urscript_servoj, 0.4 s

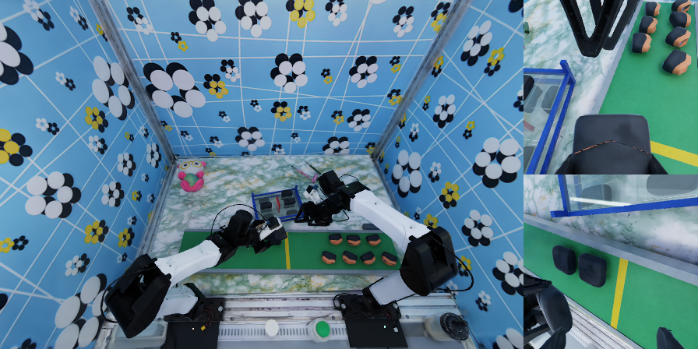R joints 24 89 69 -55 -31 23, 262 -95 151, 0 56 -83, 8 -82 -56, 66. L joints -40 73 30 11 26 20, 220 17 131, 28 -82 -49, -96 -29 -6, 52. Camera -112 64 893, 63 0 -77, -1 -100 -1
servoj([0.4270, 1.5512, 1.2025, -0.9624, -0.5392, 0.3948]) # right
rq_move(72) # right
servoj([-0.7020, 1.2737, 0.5284, 0.1916, 0.4519, 0.3459]) # left
rq_move(111) # left

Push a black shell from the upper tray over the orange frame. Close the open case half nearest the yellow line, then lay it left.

servoj([0.5885, 1.3178, 0.9799, -0.9585, -0.0981, 0.7398]) # right
servoj([-0.7711, 1.2898, 0.6243, -0.2778, 0.5275, 0.6040]) # left
rq_move(151) # left
